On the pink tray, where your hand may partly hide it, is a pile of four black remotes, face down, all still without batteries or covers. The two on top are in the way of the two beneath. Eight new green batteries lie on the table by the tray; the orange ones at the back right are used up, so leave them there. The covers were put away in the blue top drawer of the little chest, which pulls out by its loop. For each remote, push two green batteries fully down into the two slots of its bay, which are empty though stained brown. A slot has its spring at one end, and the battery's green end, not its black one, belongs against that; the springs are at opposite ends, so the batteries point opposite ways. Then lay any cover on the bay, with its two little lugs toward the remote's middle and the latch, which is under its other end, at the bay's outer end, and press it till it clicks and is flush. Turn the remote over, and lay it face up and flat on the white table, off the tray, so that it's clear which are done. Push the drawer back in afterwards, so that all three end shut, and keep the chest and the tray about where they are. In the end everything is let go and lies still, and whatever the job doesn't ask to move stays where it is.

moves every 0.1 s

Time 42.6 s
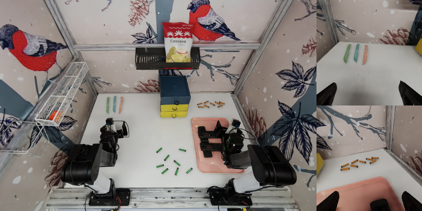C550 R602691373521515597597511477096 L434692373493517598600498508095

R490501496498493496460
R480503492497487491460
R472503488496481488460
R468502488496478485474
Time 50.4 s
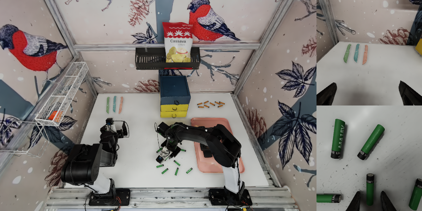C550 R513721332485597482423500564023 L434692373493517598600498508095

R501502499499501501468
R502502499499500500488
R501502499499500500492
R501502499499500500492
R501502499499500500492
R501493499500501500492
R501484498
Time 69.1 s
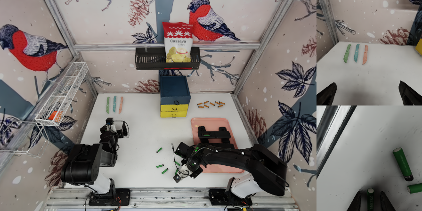C550 R541720310492600496440499580030 L434692373493517598600498508095

R500503499
R500503499
R501503499
hold
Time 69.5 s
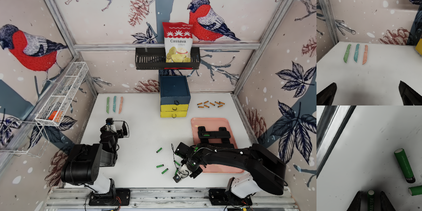C550 R541721309493600495440499580030 L434692373493517598600498508095

hold
hold
R500500500500500499470
R500500500500500499470
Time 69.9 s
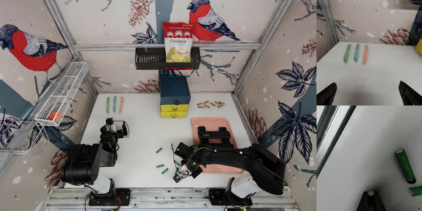C550 R541721309493600495440500580011 L434692373493517598600498508095

R500500500500500499488
R500500500500500499492
R500500500500500499492
R500500501500500499492
R500490501500501500492
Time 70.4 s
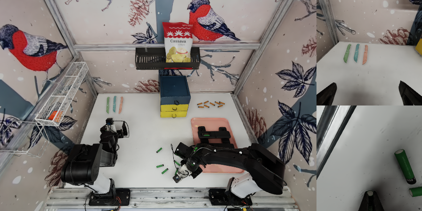C550 R541721309494600495440500580009 L434692373493517598600498508095

R500480501
R500462502500503502492
R500446503500504503492
R507445511500507504492
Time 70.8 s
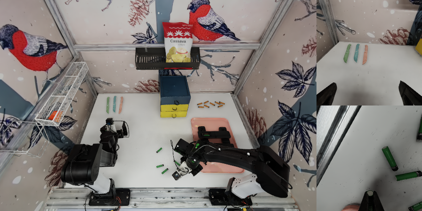C550 R539711311491600496442498581009 L434692373493517598600498508095

R515452517498510504492
R526471524496512503492
R528483529496511503492
R524489530497508505492
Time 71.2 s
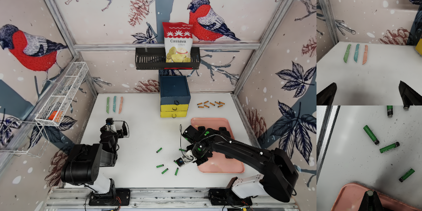C550 R546702321487599496456498590009 L434692373493517598600498508095

R520491533498507506492
R518493535499506507492
R518495537499506507492
R512495527500503507492
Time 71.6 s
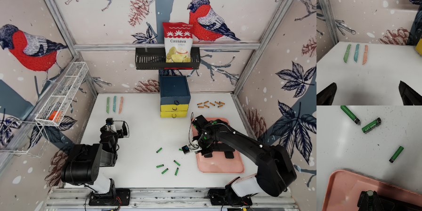C550 R553702332483598495468499595009 L434692373493517598600498508095

R511495528501504507492
R513495532501505508492
R516494540501507508492
R512495533502505507492
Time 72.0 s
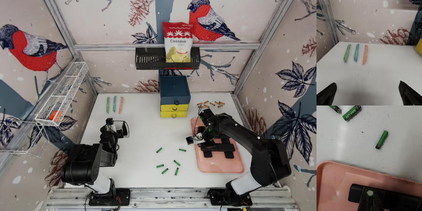C550 R559702342477597495477500597009 L434692373493517598600498508095

R511494532502505507492
R513494533502506507492
R516494538502508508492
R514495531502506506492
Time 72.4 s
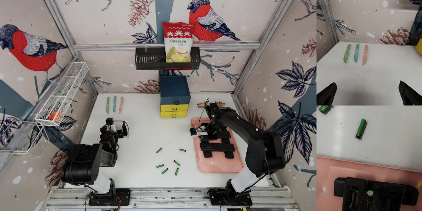C550 R563702353472596498487499599009 L434692373493517598600498508095

R510498525502504506492
R508499522502503506492
R507501521501504505492
R508500520502504505492
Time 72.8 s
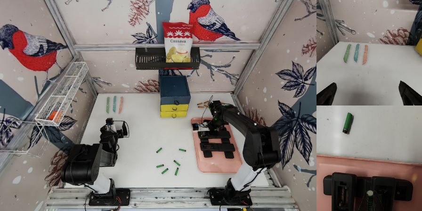C550 R566703358469595498492500600009 L434692373493517598600498508095

R506499518503503504492
R505498515503502504492
R504497515503502504492
R504498514503502504492
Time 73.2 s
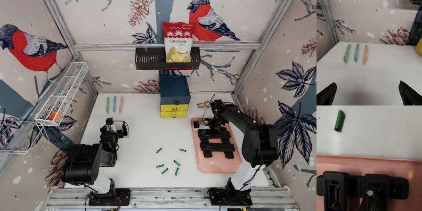C550 R568704362467594498495500600009 L434692373493517598600498508095

R505498514503502503492
R505498513503502503492
R504497512503502503492
R503496509503501503492
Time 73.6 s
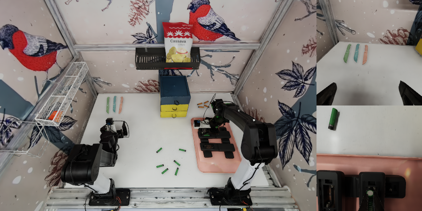C550 R569705364466594499497500600009 L434692373493517598600498508095

R501495507503500502492
R501495506503500502492
R501495506503500502492
R501495506503500502492
R501495506
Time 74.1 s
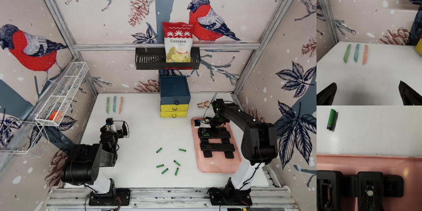C550 R569705365465594500498499600009 L434692373493517598600498508095

R501496504
R500498502
hold
hold
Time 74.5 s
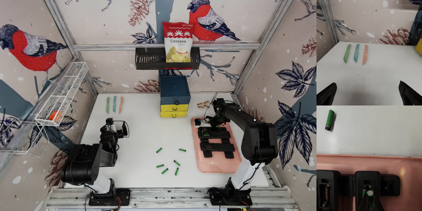C550 R569704365464593502497497600009 L434692373493517598600498508095

hold
R501502500
R502505500
R502508500501499499492
R502511499
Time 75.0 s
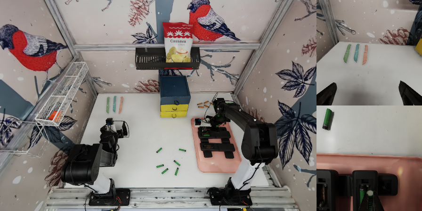C550 R569704367464593503497495600009 L434692373493517598600498508095

R502513497
R503514496
R504515496
R504516495
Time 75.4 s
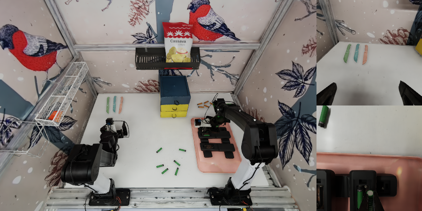C550 R570706367464593505496494600009 L434692373493517598600498508095

R506515495
R507512494497500499492
R506510494
R503509494
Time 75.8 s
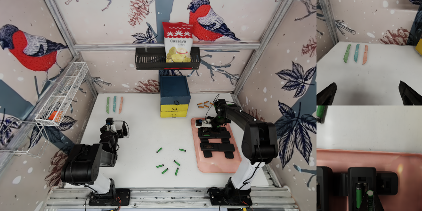C550 R571707368464593505497493600009 L434692373493517598600498508095

R501509493497499499492
R501509493497499499492
R501509493497500499492
R501509493497500499492
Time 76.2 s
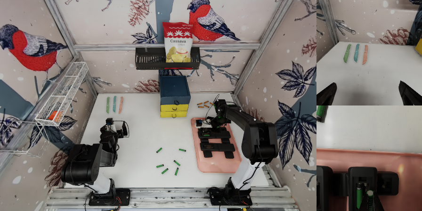C550 R571708367464593504496494600009 L434692373493517598600498508095

R501508494497500499492
R501505497
R500502498
R501501499
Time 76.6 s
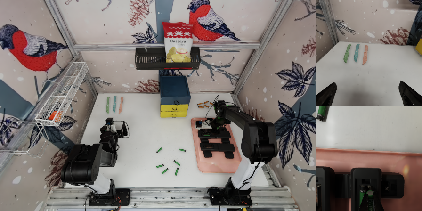C550 R571709366464593503496496600009 L434692373493517598600498508095

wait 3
R501500500500500499514
R501500500500500499507
hold
hold
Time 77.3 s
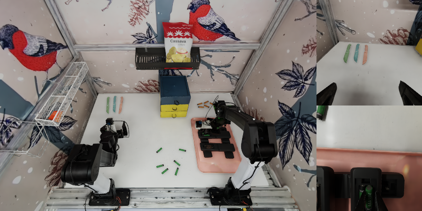C550 R572709366465594503496495600016 L434692373493517598600498508095

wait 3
R500491499
R500482499
R500482499
R499484501
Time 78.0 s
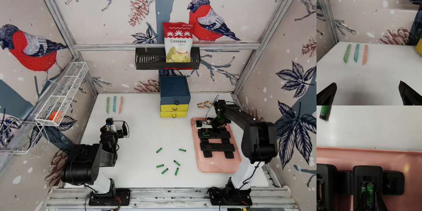C550 R572708366466594501496497600016 L434692373493517598600498508095

R499488501501500494500
R500490501501500487500
R499490502501500482500
R500490503501500479500
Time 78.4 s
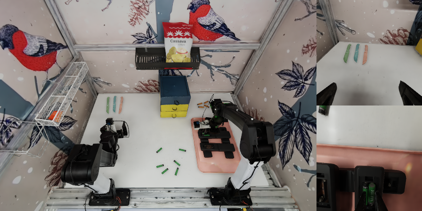C550 R571707365478598500493499600016 L434692373493517598600498508095

R503492502500501478500
R506494502500502477500
R506497500499503483500
R506499500499503489500
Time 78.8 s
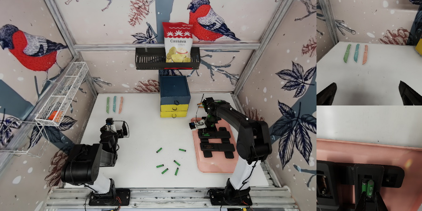C550 R572706365497600500492500600016 L434692373493517598600498508095

R505498500499503495500
R502497502500503498500
R499497503
R498497503
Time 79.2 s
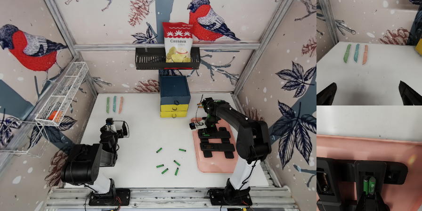C550 R573706365501600500494500600016 L434692373493517598600498508095

R498498502
R498499501
hold
hold
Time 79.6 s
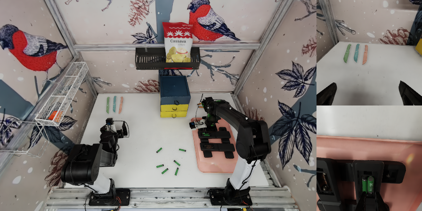C550 R573706366501600500495500600016 L434692373493517598600498508095

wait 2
R499501500500499500492
R499503499500499500492
R499506499
R499509500
